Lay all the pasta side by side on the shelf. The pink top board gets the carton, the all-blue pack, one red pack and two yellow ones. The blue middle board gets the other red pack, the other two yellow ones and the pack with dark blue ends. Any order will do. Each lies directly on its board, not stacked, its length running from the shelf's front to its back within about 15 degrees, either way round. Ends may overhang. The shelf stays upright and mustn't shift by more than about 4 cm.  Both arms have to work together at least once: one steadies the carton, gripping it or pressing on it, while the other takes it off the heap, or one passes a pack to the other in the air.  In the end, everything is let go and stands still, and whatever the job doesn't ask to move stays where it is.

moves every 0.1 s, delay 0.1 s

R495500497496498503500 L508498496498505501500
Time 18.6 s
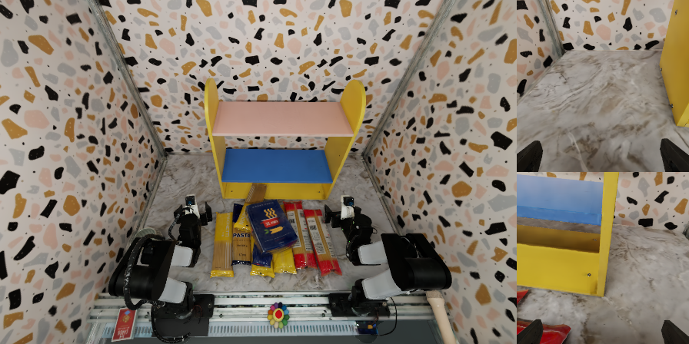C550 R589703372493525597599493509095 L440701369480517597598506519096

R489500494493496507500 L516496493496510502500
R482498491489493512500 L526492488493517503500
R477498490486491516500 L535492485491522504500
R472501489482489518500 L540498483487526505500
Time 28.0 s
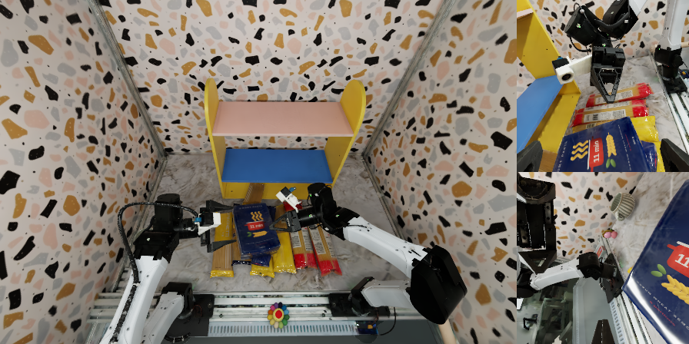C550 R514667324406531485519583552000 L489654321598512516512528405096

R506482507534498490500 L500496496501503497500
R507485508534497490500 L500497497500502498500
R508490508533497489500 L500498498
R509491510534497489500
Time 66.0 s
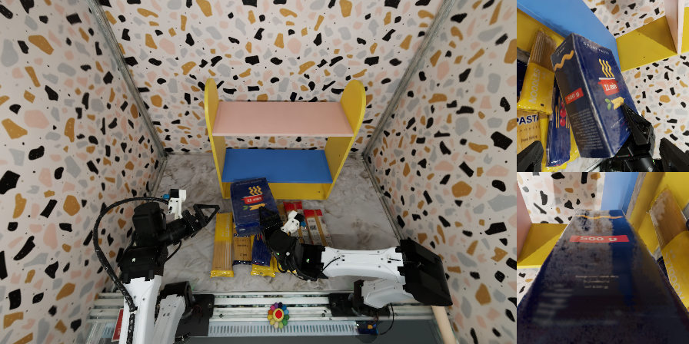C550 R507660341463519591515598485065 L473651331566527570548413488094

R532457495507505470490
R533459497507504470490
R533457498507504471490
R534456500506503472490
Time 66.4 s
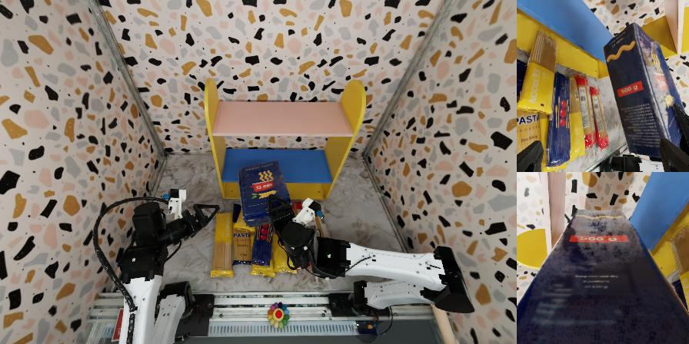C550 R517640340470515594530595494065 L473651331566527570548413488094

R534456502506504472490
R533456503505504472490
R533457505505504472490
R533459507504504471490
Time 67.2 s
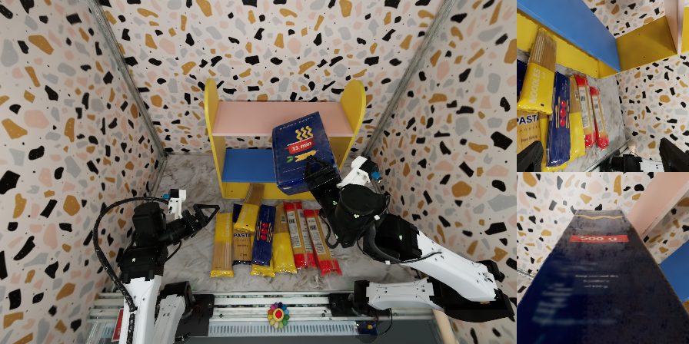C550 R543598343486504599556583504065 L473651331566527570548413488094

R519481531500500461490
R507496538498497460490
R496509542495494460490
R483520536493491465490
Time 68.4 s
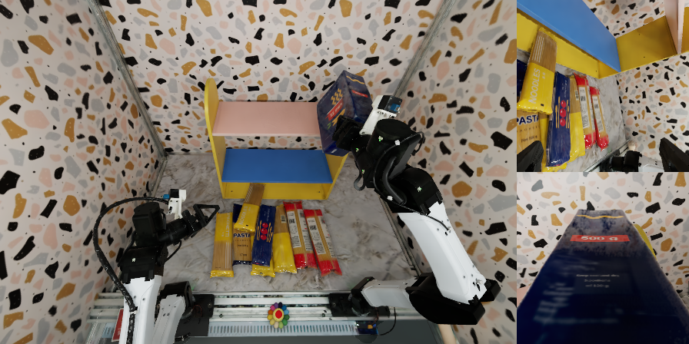C550 R567592372506508600597524493065 L473651331566527570548413488094

R492502533500493486490
R493498531501493489490
R491496525502494493490
R491495521503494495490
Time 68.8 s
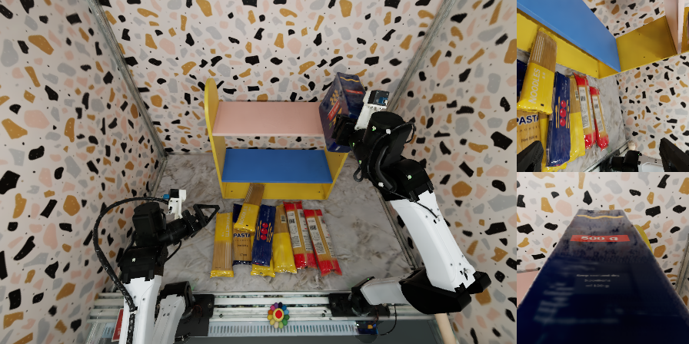C550 R569595379505510599599510494065 L473651331566527570548413488094

R490495519503494496490
R492494520504494497490
R493494521504495497490
R492494521504495497490
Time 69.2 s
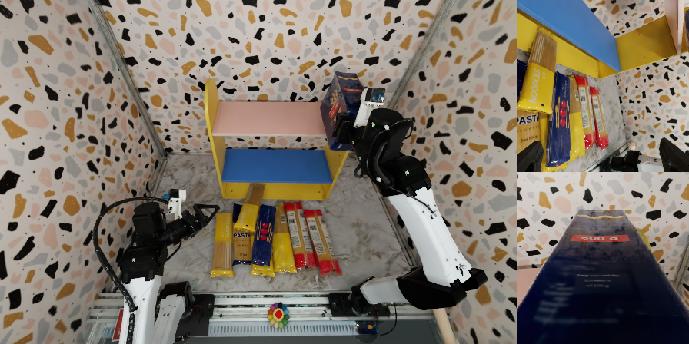C550 R570595381505510599600504494065 L473651331566527570548413488094

R492493521504495498490
R491493519504495499490
R491492516504495500490
R490492513504494501490
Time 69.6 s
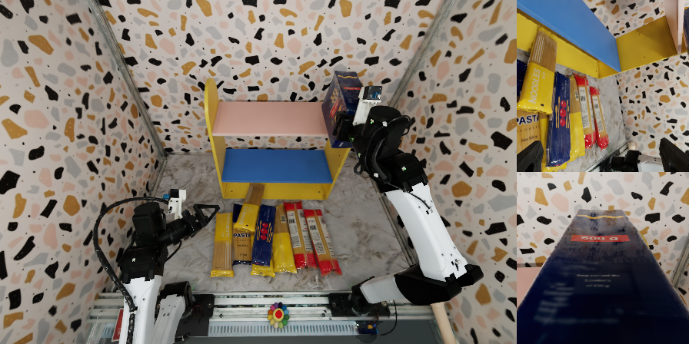C550 R570596384506510599600500494065 L473651331566527570548413488094

R490492512504494502490
R490493512504495502490
R490493512504495502490
R491494510504495502490
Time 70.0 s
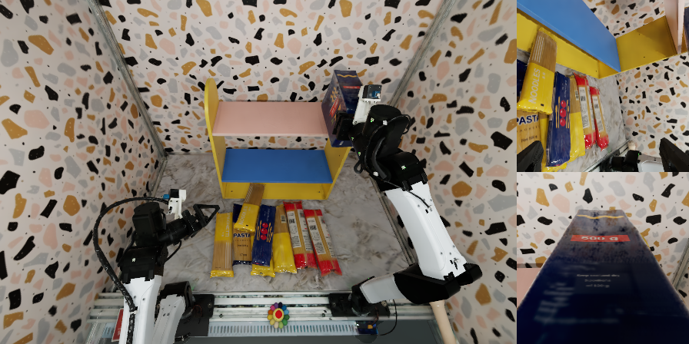C550 R570595386505509599600500495065 L473651331566527570548413488094

R493495506503496502490
R496496502502498501490
R498497500
hold
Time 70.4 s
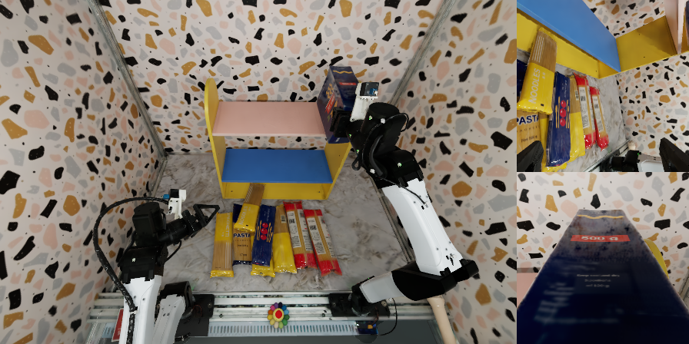C550 R568594387501507600600501499065 L473651331566527570548413488094

hold
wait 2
R504504510497501500490
R507507521494501500490
R509512530491500500490
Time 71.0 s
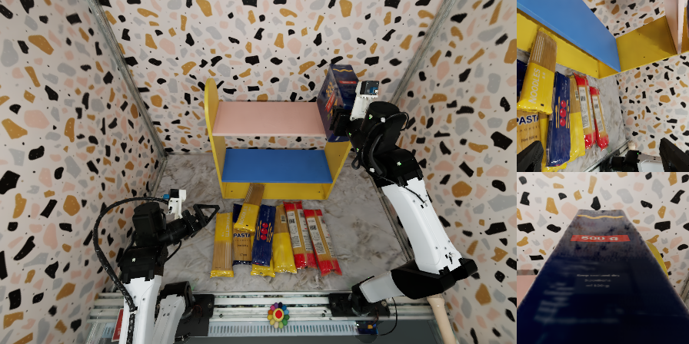C550 R568591390501505600600502499065 L473651331566527570548413488094

R511522534487500500490
R507531526485499499490
R502535518484498500490
R498535508485497500490
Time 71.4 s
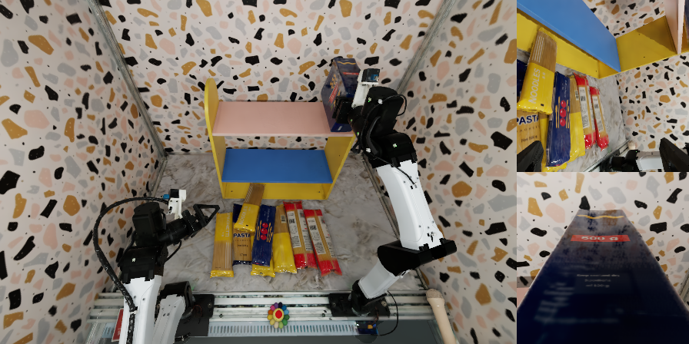C550 R572594401504512599600501495065 L473651331566527570548413488094

R498531502486497501490
R499522498490498501490
R502515497493499501490
R503511496495500501515
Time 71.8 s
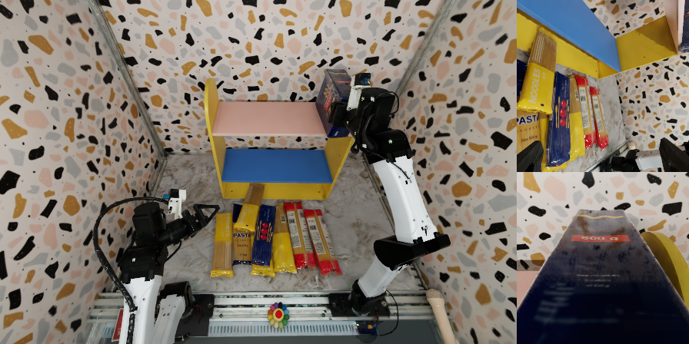C550 R571600402501520598600501499065 L473651331566527570548413488094

R503509496495500501515
R502509496495501501513
R503526497489501499500
R501544501483501497500
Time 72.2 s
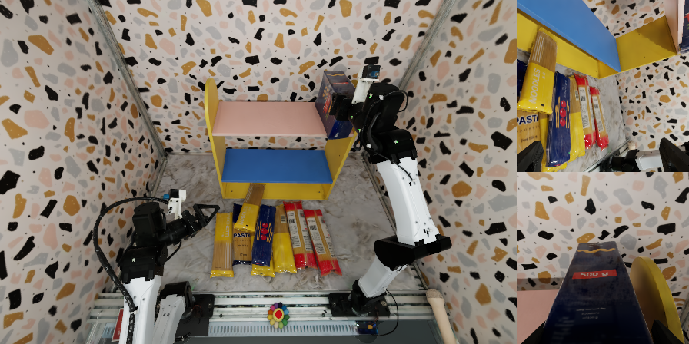C550 R571589400500507600600506500079 L473651331566527570548413488094

R501548503482501496500
R501545502483501495500
R502539500484501495500
R502530498487500496500
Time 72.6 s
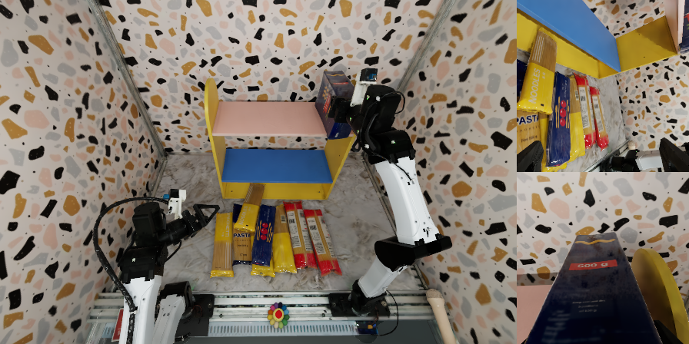C550 R571595401500514599600505499079 L473651331566527570548413488094

R501523497490500497500
R501519498492500497500
R501516498493500498500
R501512484495500498500
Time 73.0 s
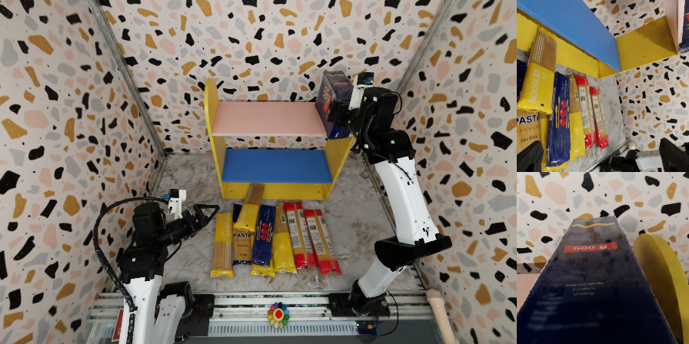C550 R571599401501520598600503499079 L473651331566527570548413488094

R501506470496500498500
R500500471
R501489464
R499488460503500501500
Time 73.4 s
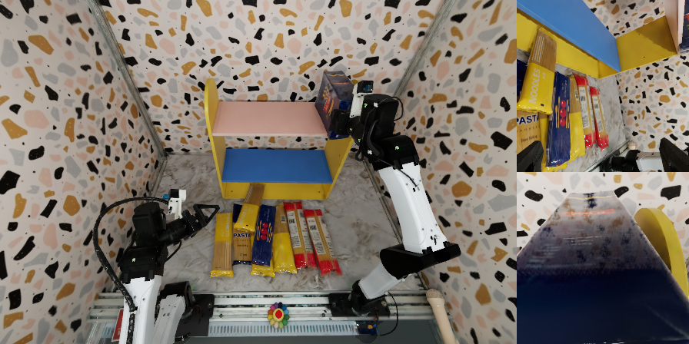C550 R572602393502525597600501498079 L473651331566527570548413488094

R498493462
R492501464500500501516
R486511468498501501516
R479526476494501501508
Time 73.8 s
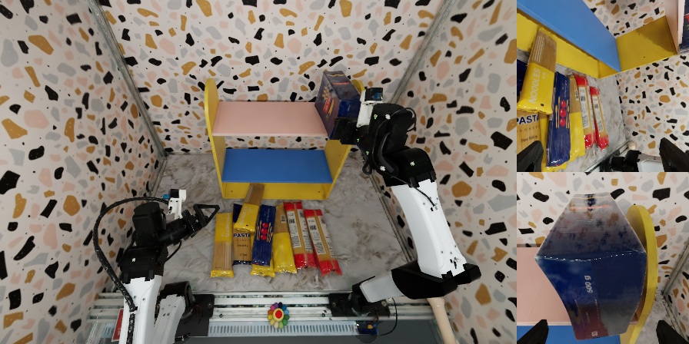C550 R571602380501525597600501498094 L473651331566527570548413488094

R477534483492502501500
R479536488492503502500
R486525493495503502500
R486524491495503502500
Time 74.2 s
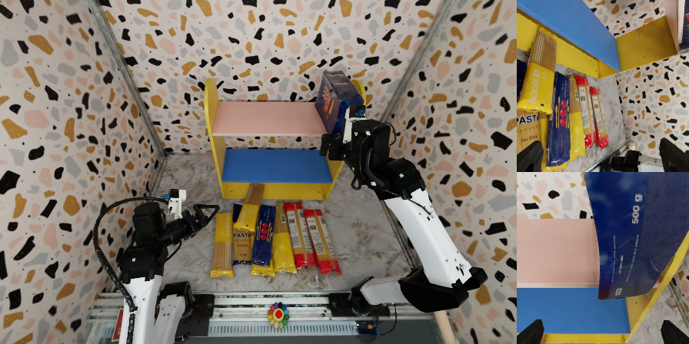C550 R564615375502535594600499498094 L473651331566527570548413489094

R485523489496504503500
R479530485494503503500
R484524489495503502500
R485525489494503502500
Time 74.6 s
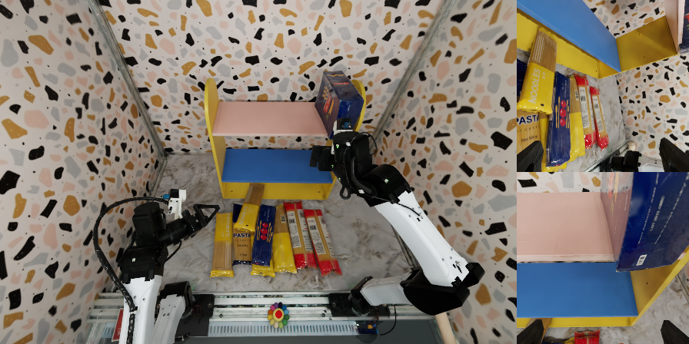C550 R558624371503542591600500497094 L473651331566527570548413489094

R484527489494503502500
R479536487492503502500
R483531490493503501500
R483531491493503501500
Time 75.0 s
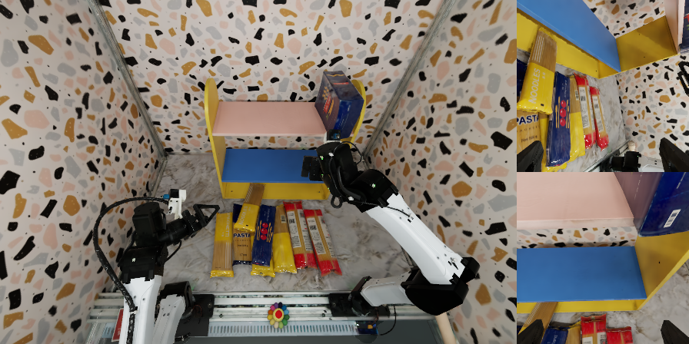C550 R553632367503548588600501496094 L473651331566527570548413489094

R481534492492504501500
R477542490490503500500
R480536492491503499500
R482537491491503499500
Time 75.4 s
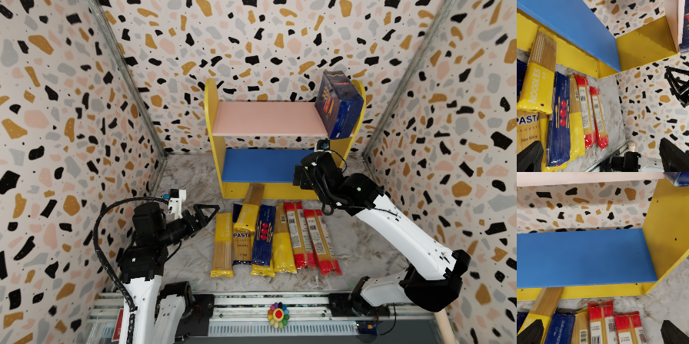C550 R547642363504556583600501494094 L473651331566527570548413489094

R481537489492503500500
R478542487490503500500
R482536490492503499500
R482536490492503499500
